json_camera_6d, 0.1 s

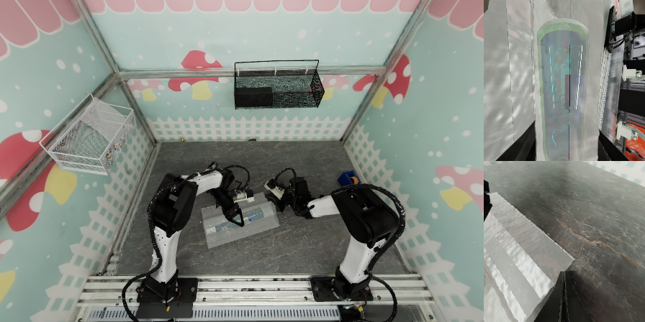R 125 171 872, -70 3 72, 51 -68 53, 0. L -9 253 779, 54 81 22, 21 12 -97, 54. Camera 796, 0 -63 -77
{"right": {"position": [0.125, 0.171, 0.872], "rotation": [-0.500, -0.736, -0.456, 0.514, -0.676, 0.528], "gripper": 0.000}, "left": {"position": [-0.009, 0.253, 0.779], "rotation": [0.815, -0.570, 0.106, 0.210, 0.119, -0.971], "gripper": 0.054}}

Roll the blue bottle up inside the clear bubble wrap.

{"right": {"position": [0.117, 0.157, 0.865], "rotation": [-0.505, -0.670, -0.544, 0.349, -0.735, 0.581], "gripper": 0.000}, "left": {"position": [-0.011, 0.258, 0.773], "rotation": [0.835, -0.545, 0.077, 0.161, 0.108, -0.981], "gripper": 0.042}}
